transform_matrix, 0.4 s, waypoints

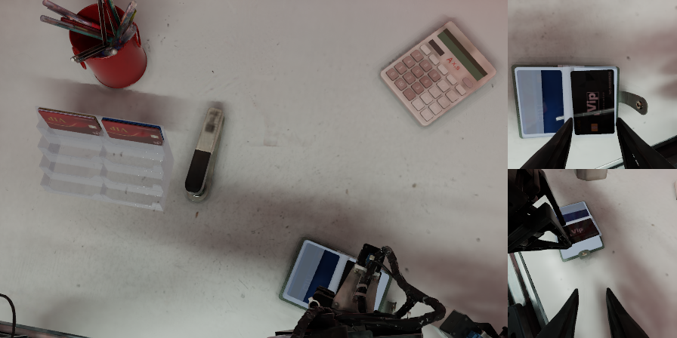R 148 -261 66, 37 56 -75, 84 -55 0, 37. L 159 -137 39, 30 -21 -93, -22 -96 15, 55. Camera 158 -5 817, 23 6 -97, 18 -98 -1
right matrix: 0.407 0.836 0.367 0.148 0.626 -0.548 0.555 -0.261 0.665 0.003 -0.747 0.066; gripper: 0.037
left matrix: 0.930 -0.217 0.296 0.159 -0.158 -0.965 -0.211 -0.137 0.332 0.149 -0.931 0.039; gripper: 0.055

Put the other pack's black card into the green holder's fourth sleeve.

right matrix: 0.408 0.836 0.367 0.148 0.626 -0.549 0.554 -0.261 0.665 0.003 -0.747 0.066; gripper: 0.038
left matrix: 0.918 -0.221 0.328 0.157 -0.213 -0.975 -0.060 -0.130 0.334 -0.015 -0.943 0.020; gripper: 0.067
